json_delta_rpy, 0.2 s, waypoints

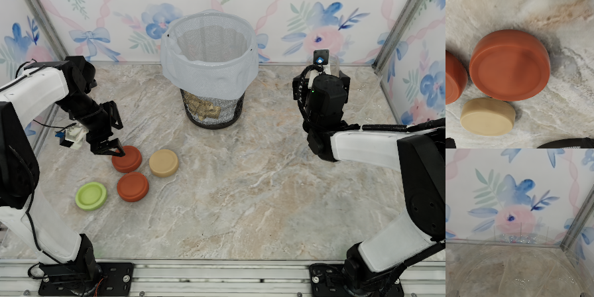R 456 -258 209, 96 -28 -10, -25 -94 25, 84. L 332 277 93, 8 -30 -95, 97 26 0, 93. Camera -121 -1 714, 56 0 -83, 1 -100 0

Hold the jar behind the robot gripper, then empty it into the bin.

{"right": {"position": {"x": -3.0, "y": -47.1, "z": -44.5}, "rotation": {"roll": 14.4, "pitch": -8.2, "yaw": -2.9}, "grip": 0.72}, "left": {"position": {"x": 0.1, "y": 0.2, "z": -2.5}, "rotation": {"roll": -0.3, "pitch": 0.6, "yaw": 0.0}, "grip": 1.00}}
